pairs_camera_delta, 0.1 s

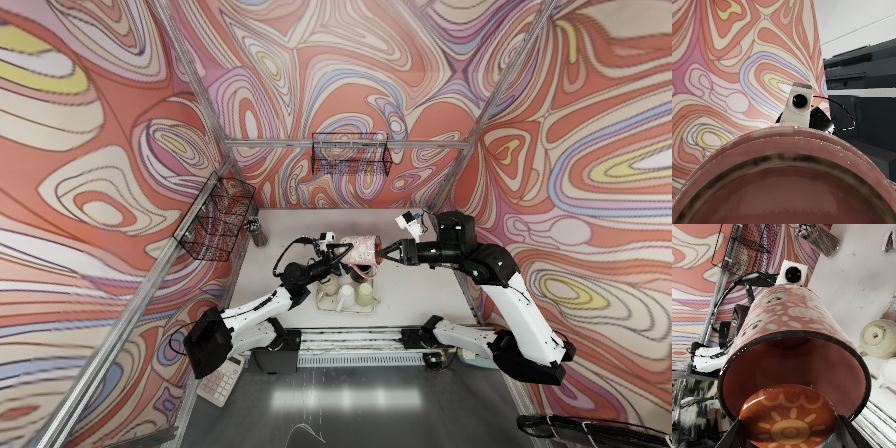R 141 87 542, -89 11 44, 46 22 86, 53. L 56 87 587, 86 -48 -16, -40 -46 -79, 87. Camera 903, 1 -63 -77

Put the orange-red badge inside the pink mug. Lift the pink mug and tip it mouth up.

R: position x=-12 y=-10 z=+7 rotation rx=+1.5 ry=+0.7 rz=+2.6 grip=-42 | L: rotation rx=+0.1 ry=+0.0 rz=-0.1 grip=-42
